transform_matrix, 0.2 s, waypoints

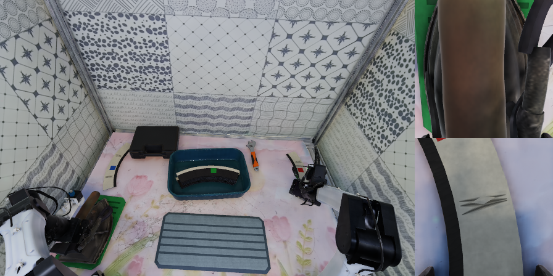R 408 -412 15, 46 -23 -86, -44 -90 0, 78. L 164 445 112, 21 -3 -98, -3 -100 2, 78. Camera -55 14 820, 69 1 -72, 4 -100 2
right matrix: 0.770 -0.442 0.461 0.408 -0.380 -0.897 -0.226 -0.412 0.513 -0.001 -0.858 0.015; gripper: 0.078
left matrix: 0.977 -0.034 0.213 0.164 -0.028 -0.999 -0.030 0.445 0.213 0.023 -0.977 0.112; gripper: 0.078

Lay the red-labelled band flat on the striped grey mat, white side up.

right matrix: 0.777 -0.427 0.462 0.407 -0.367 -0.904 -0.220 -0.412 0.512 0.001 -0.859 0.009; gripper: 0.079
left matrix: 0.975 -0.024 0.223 0.168 -0.020 -1.000 -0.021 0.448 0.223 0.016 -0.975 0.111
